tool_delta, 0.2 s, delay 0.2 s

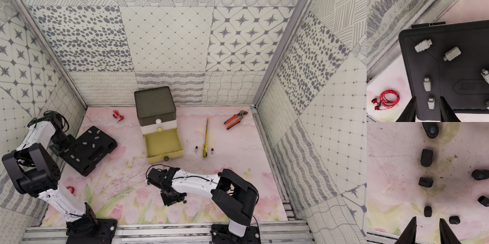R -34 870 218, 1 100 -1, 91 0 41, 31. L -550 803 412, -12 99 -2, 63 9 77, 31. Camera 908, 1 79 61, 100 -1 0

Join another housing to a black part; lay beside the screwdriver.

R499501510500500500501 L500500511500500500501
